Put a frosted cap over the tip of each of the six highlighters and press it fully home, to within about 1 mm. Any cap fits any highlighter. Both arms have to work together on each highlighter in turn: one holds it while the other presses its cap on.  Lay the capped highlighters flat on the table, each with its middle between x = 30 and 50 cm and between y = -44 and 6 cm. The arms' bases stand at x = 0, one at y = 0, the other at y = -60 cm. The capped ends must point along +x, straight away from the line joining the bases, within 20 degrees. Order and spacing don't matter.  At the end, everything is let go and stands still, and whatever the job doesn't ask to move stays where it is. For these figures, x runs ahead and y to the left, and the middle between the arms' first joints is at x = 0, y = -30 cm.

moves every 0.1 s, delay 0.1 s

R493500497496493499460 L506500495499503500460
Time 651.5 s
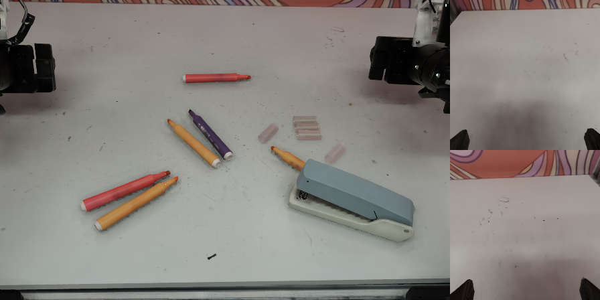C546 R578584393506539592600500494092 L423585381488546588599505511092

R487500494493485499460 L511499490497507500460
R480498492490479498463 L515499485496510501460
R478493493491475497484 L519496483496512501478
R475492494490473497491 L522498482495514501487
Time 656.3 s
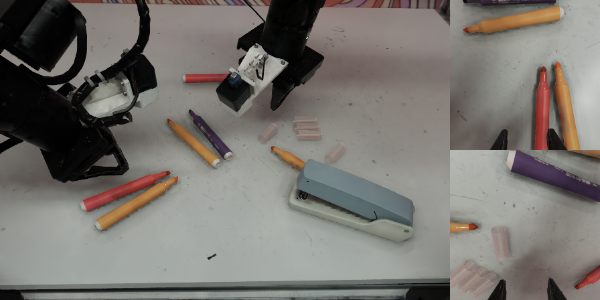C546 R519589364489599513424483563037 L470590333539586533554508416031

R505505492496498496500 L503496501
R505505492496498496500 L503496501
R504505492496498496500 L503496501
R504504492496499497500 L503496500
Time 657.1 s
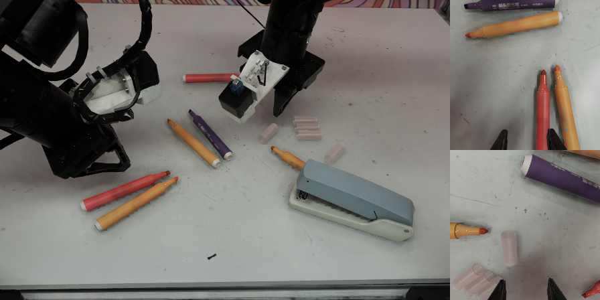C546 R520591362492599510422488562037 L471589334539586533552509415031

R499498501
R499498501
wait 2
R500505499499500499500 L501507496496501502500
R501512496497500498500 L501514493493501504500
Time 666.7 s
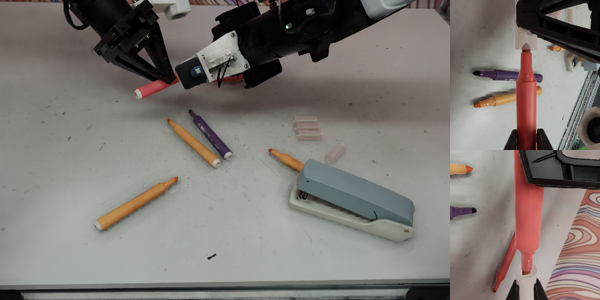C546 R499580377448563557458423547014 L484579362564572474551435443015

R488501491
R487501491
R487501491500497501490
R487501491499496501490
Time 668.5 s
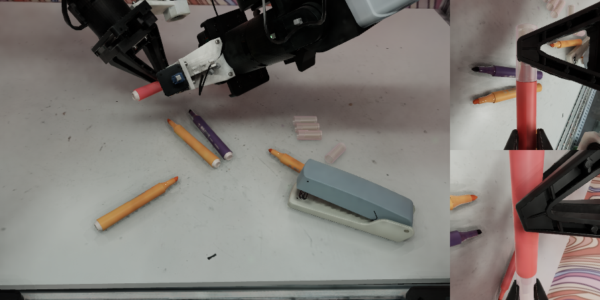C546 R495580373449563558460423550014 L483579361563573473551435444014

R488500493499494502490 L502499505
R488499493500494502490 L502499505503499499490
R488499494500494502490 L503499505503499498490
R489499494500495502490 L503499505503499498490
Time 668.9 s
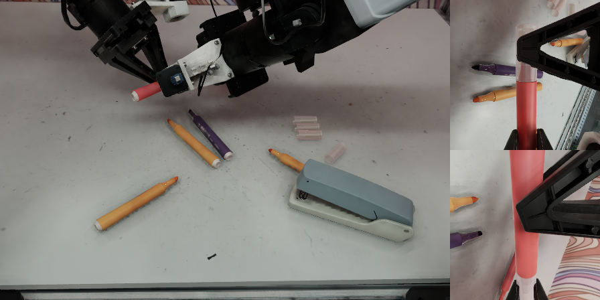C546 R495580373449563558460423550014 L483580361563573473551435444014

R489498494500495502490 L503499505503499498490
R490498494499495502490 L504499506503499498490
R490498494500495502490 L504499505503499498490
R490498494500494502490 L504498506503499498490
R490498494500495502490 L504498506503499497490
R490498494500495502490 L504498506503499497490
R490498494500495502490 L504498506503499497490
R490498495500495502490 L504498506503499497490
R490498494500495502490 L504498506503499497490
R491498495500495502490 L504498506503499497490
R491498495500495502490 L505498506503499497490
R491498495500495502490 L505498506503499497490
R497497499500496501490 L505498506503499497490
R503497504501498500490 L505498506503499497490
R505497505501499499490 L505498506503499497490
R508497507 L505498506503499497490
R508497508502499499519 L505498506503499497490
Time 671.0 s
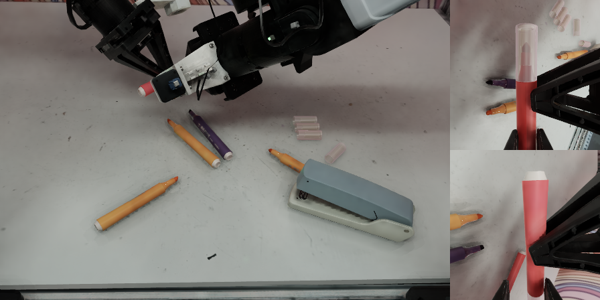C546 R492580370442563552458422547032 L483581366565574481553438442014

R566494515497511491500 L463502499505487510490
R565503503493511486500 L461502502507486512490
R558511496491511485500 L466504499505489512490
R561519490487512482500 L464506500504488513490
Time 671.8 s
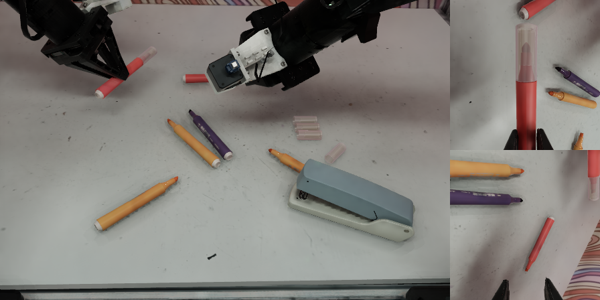C546 R511578366453576544451436559032 L464585372554583510577455456014

R566517487486514480500 L464507500502488515490
R567515486486514479500 L462509499502487516490
R568515484485513478500 L460509499502487516490
R564512486487513480500 L463508497501488515490
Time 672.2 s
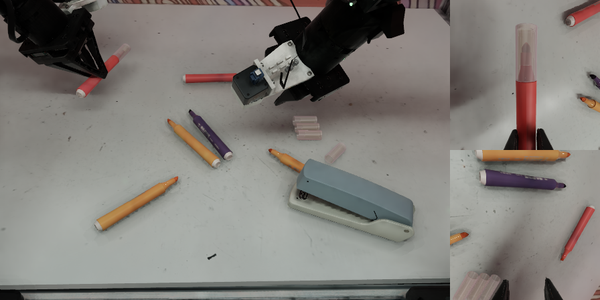C546 R524584359466589532448454572032 L453587376541588523589467467015

R565510485486512479500 L460508500501487516490
R566509483486512479500 L459508500501486517490
R562507484487511480500 L462508498500487516490
R552505489487530488500 L458508499499485517490
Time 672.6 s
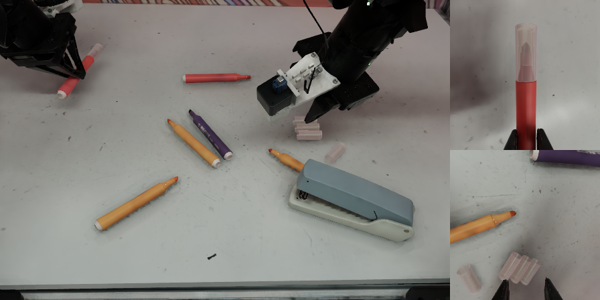C546 R533587354476595522448468579032 L444590379529591530595477479015

R541501494488550496500 L454508501499484519490
R534499499491549497500 L462507498498487516490
R532498502491560500500 L465512496497489515490
R532497503490570502500 L468518494495490515490
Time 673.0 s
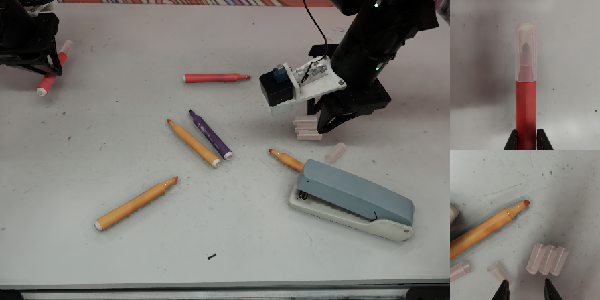C546 R537588351481597517480480596032 L432590383511592537599490495015

R531497504489581504500 L475528492494493512490
R531497505489583505500 L482535488493496510490
R530497505492567502500 L489531485493498507490
R530497505492569502500 L492520486494500506490
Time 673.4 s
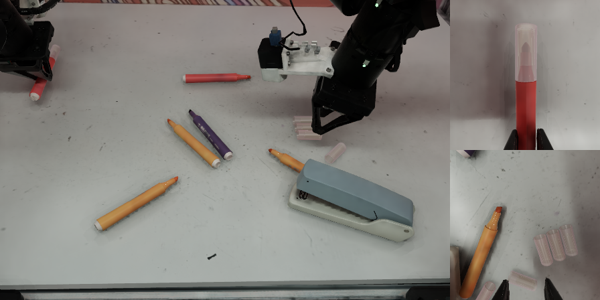C546 R537588351482597516544493590032 L428597383503593537600496502015

R530497505491574503500 L493511489495501505490
R530497505490583505500 L493508489495501505490
R529497505489588506500 L494510486493501505490
R529497505489590507500 L494510485493501505490
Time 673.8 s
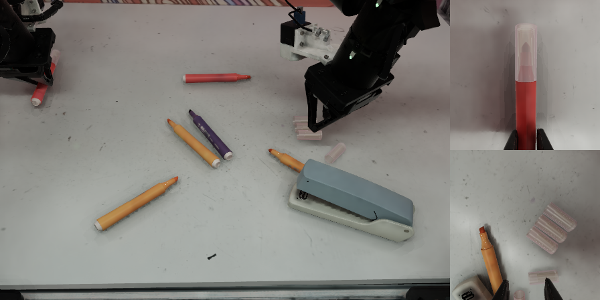C546 R537588351483597516589509545032 L428597384503592538600496502015

R529497506489591507500 L494510485493501505490
R529497506489591507500 L495510485493501504490
R529497506489592507500 L497509486493502503490
R529503505490569501500 L498507489495502502490
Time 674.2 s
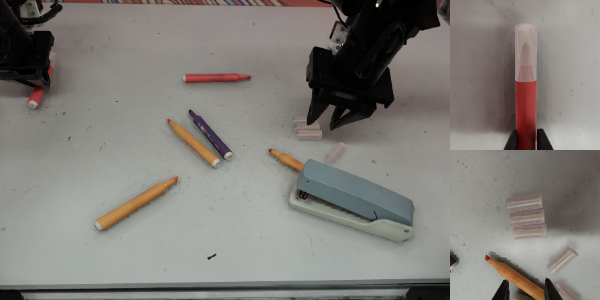C546 R537588351483597516592521467032 L426599382500594535600499503015

R530507504492546496500 L499504494497502501490
R530510503493527492500 L500501497
R530513502494518490500
R530513502494513489500
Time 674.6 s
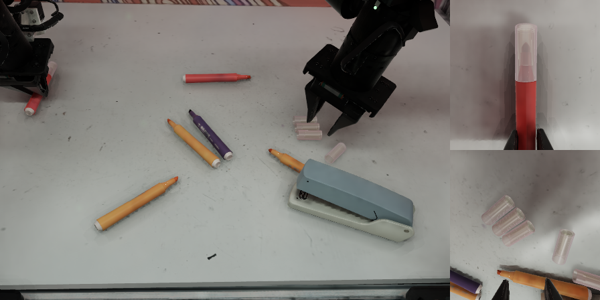C546 R537589351484598514577521440032 L426600380499595532600500502015

R530511502495510488500 L500499502
R530511502495509488500 L500499502
R530510502496508488500 L500499502
R529507503497508489500 L500499502
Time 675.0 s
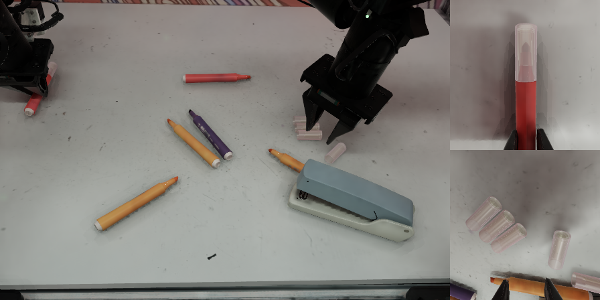C546 R538593350486599510575517436032 L426600380499595532600500501015

R529505504498507489500 L501499502
R529503504498507490500 L501499502
R529503504499507490500 L501499502
R528502504499507490500 L501499502
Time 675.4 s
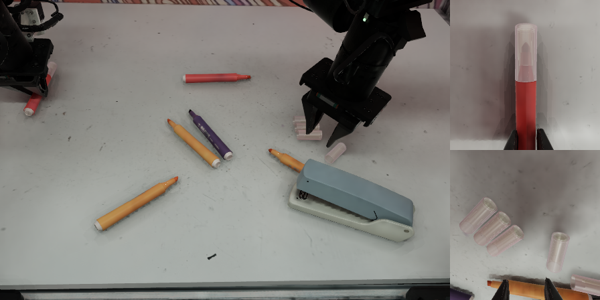C546 R538593350486599509575516436032 L426600380499595532600500501015

R529502504499507490500 L501499502
R526502503499506490500 L501499502
R520502502499504491500 L501499502
R512501501500502494500 L501499502
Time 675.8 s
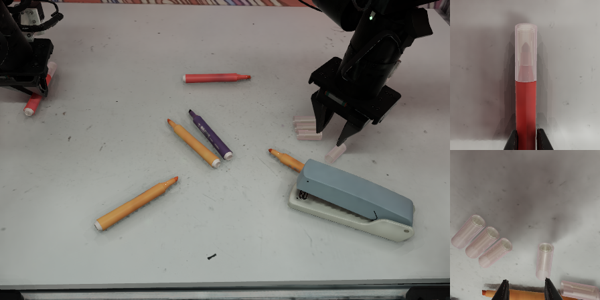C546 R543594351492599508572511432032 L426600380499595532600500501015

R507500501500501496500 L501499502
R504500500 L501499502
L501499502
L501499502
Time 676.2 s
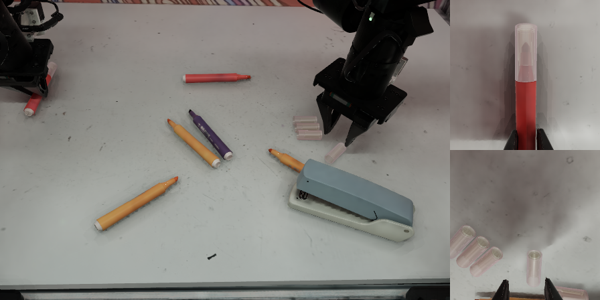C546 R545594351496600508572508431032 L426600380499595532600500501015

L501498502
L501498502
R501505502499500500500 L501498501501500500519
R503509503497500499500 L500497502501500500519
R504516500494499498500 L500490501501500500517
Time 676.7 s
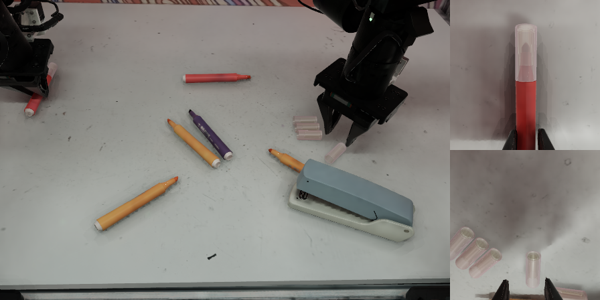C546 R546595351497600507572507431032 L426600380499595532600500501024

R502519498493499497500 L500484501
R501517496494498498500 L508474492501503500500
R500513496495498498500 L515467482501507500500
R499507498498498500500 L513471481501506500500
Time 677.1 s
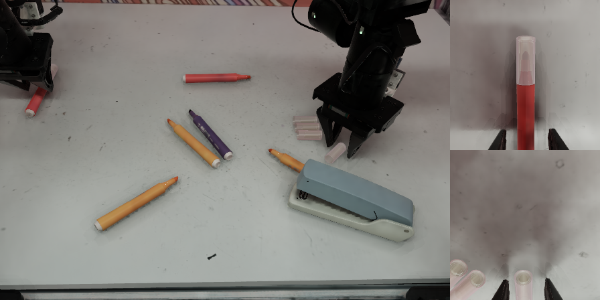C546 R547601350501600499571498429032 L427595381500594534600500501033

R498503500 L520477474502510500500
R498501500 L524488464500512500500
R498501500 L529493455499515500500
R498501500 L522493465500513500500
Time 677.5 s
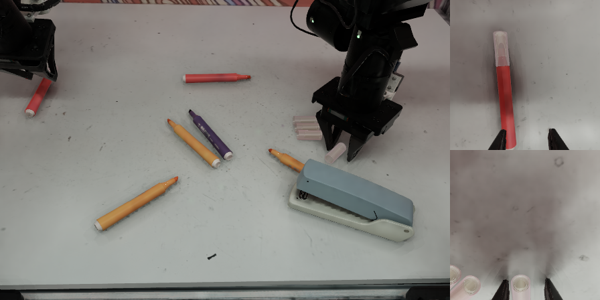C546 R547601350501600498571498429032 L433589376503593537600500492033

R498501500500498501486 L522494468502513500505
R498501500500498501486 L524498466502514500505
R498501499499498501492 L530500460502516500500
R498501499 L523497471503513500500
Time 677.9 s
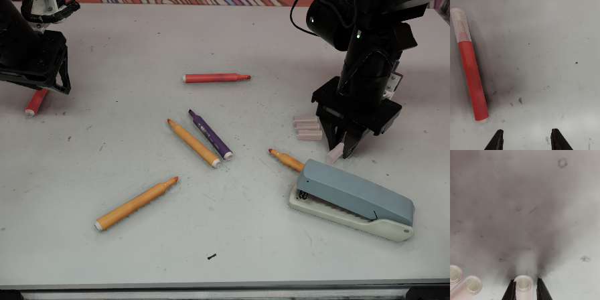C546 R547601350501600499571498430019 L441588366509592538598499479038

R499501499 L522497473504512499500
L523499471504513499500
L529501464504516499500
L522500473503513499500
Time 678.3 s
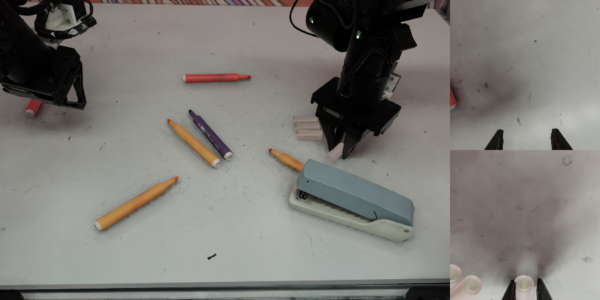C546 R547601350501600498572498431019 L451587356516591539593499464038

L522499474504512498500
L523501472504513498500
L528502465504515498500
L521501473503511499500
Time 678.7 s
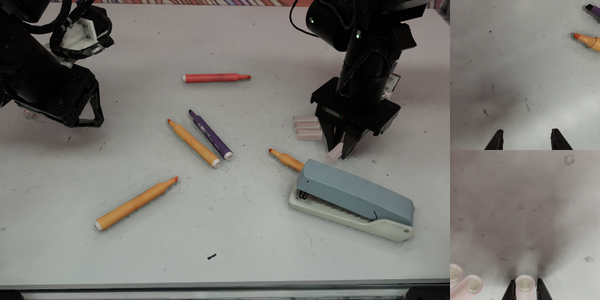C546 R547601350500600498572498431019 L460586347524589539586499450038

R500500500500500499481 L520500475504510498500
R500500500500500499481 L521501473503510498500
R500500500501500499486 L525502467504512498500
R500500500501500499486 L518501477504508498500
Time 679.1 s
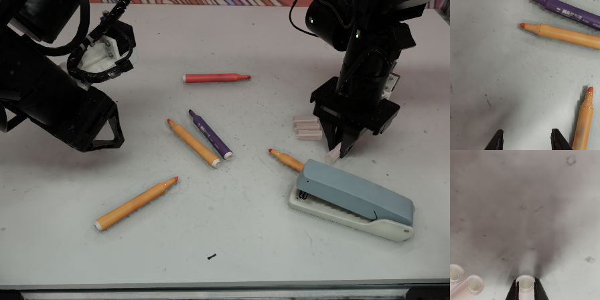C546 R547601350500600498572498431014 L469586338532587537577498437038

R501500499501500499486 L516503478503507499500
L518504476503508499500
L521505472504510499500
R502490499 L512516477500507503500
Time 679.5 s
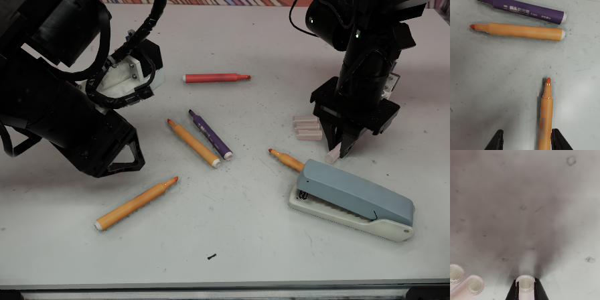C546 R547601350500600498572498431014 L477587329539586533568498427038

R502480499 L501527486496502508500
R499470503502501501490 L495525495496499508500
R495462508504501503490 L493518498498498506500
R490462516507501507490 L495506500501498502500
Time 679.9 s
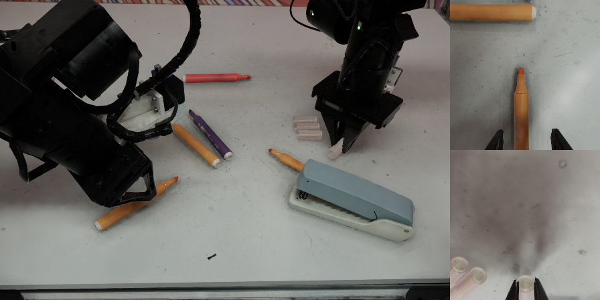C546 R547597351501600499572499431014 L478592325535590527565498424038

R488468518508502509490 L496503501502498501500
R486474518508502510490 L495503500
R489482512506501509490 L495503500
R489482513506502509490 L495503499
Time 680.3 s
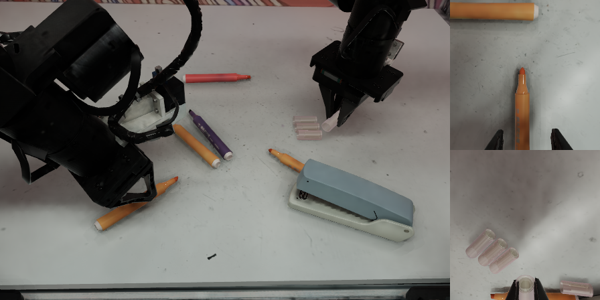C546 R544590356495600506572508431014 L478593325534590528566499425038

R488482515507502509490 L497502500
R487481517508502509490
R487480518508502509490
R488481516508502509490
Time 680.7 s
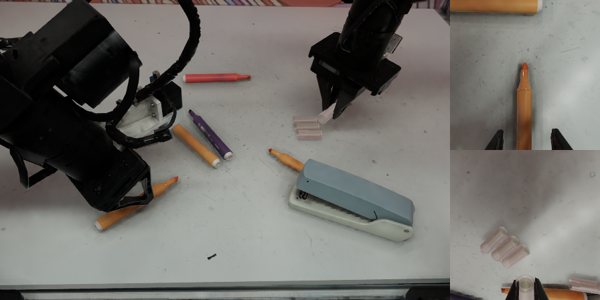C546 R542588358492599508571511431014 L477594325533590529567499425038

R489482516508502509490
R489482515507501508490
R489482515507501508490
R489483515507501508490
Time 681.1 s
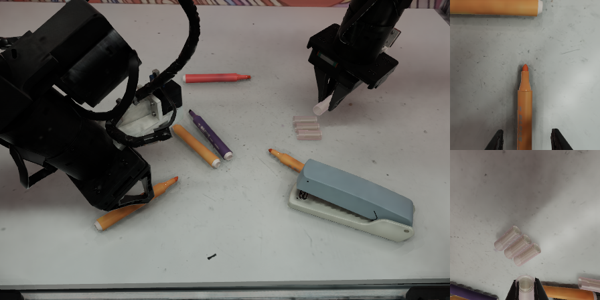C546 R540586360488599511570517431014 L477593325533590529567499426038

R491485512506501507490
R493487510506501506490
R493487509505501506490
R494487509505501505490
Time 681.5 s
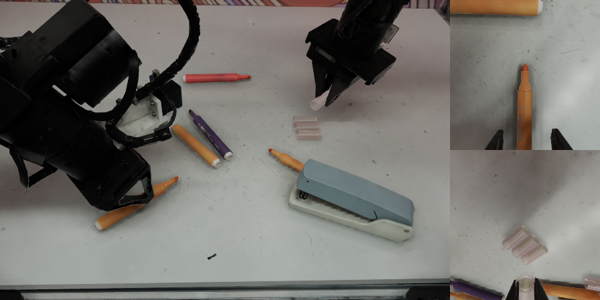C546 R540585361486598512570519431014 L477593325533590529567499426038

R494487508505501505490
R495488508505501504490
R496491506503501503490
R497496504
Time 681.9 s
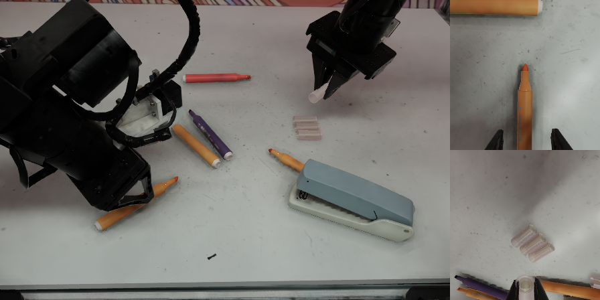C546 R539582363483597517568524431014 L477593325533590529567499426038

hold
R500502500
R501503499
R501503499
R501503499
R501502499
R501502499
R500502499
R500502499
R500502499
R500502499 L498505498499501502500
R500502499 L496510497497501504500
R500502499 L494517495495501507500
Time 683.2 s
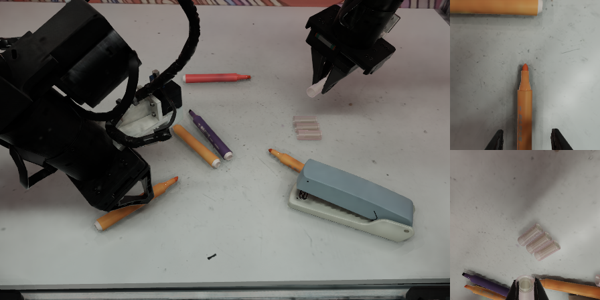C546 R538581364482597518568525431014 L477594325533590529567499425038

R500502499 L492522494494501509500
L493520495494501508500
L494515496496501506500
L496509497498501504500
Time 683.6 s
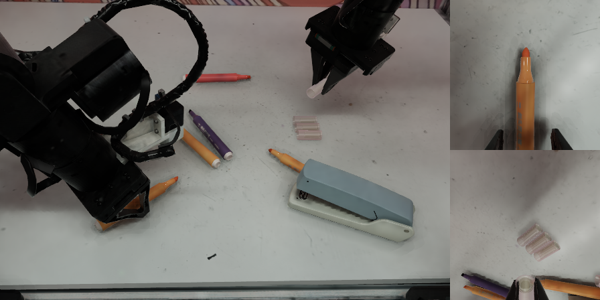C546 R538582364482597517568525431014 L475599324526594523567500425038

L498505499
L498503499499501501481
L498503499499501501481
L498503499499501501490
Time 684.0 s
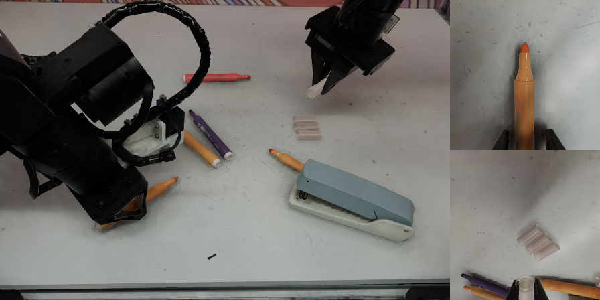C546 R538582364482597517568525431014 L475600323525594522566500425019

L498502500
L499502500
L499502500
L500501499499500501481
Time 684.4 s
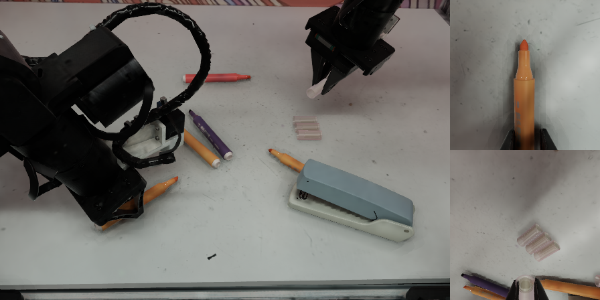C546 R538582364482597517568525431014 L475601323524595522566501425019

L500500500500500500481
L500500500500500500486
L500500500500500500486
L500500500500500500486
L500489500
L500478500
R489499511506501505490 L502469508497500498490
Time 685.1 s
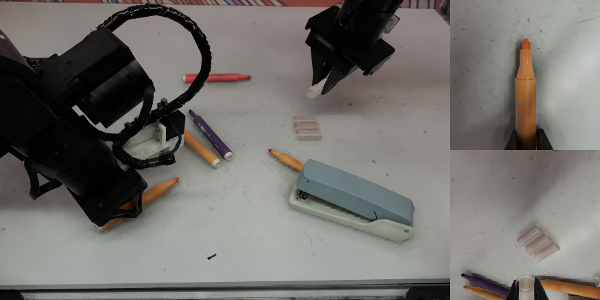C546 R538582364482597517568525431014 L474601323524595521565501424014

R478498521511502511490 L506462517496500495490
R479498521511502510490 L505472514496500496490
R477499522512502511490 L507480516492502494490
R475497523512501512490 L508487520487504493490
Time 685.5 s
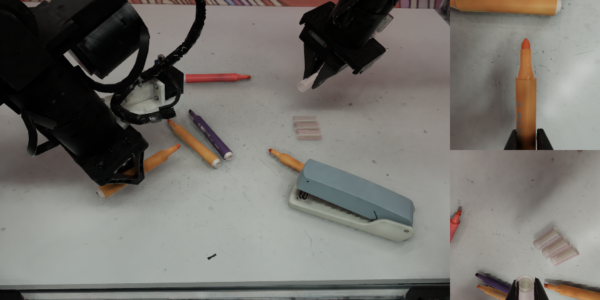C546 R534581368476594525564535432014 L476591329527594521567497426014

R473498525513502513490 L511486529485503490490
R472497527514502513490 L516481534486505487490
R470496529515502514490 L519479531486506485490
R470494530516502514490 L519479529486507485490
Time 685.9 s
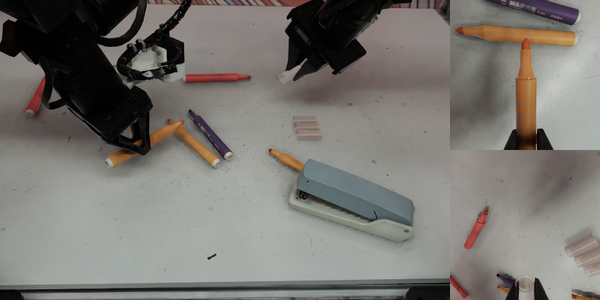C546 R528582373468589533560546434014 L477589341533594510568484429014

R470493531517502514490 L519480528485506485490
R469491531518502515490 L518480528484506485490
R470489531518502515490 L517480527483505485490
R467488529518502515490 L512480524485504486490
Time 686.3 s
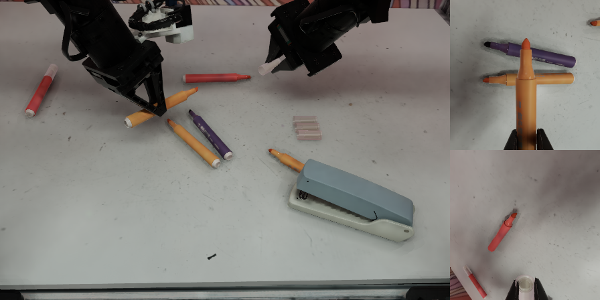C546 R521583380460580544553560440014 L481585355543590499564468430014

R466486526518502514490 L507482517486502487490
R469486521516502513490 L504484509488501489490
R474486512513502510490 L504488500490502492490
R480486507510502507490 L505490493493502494490
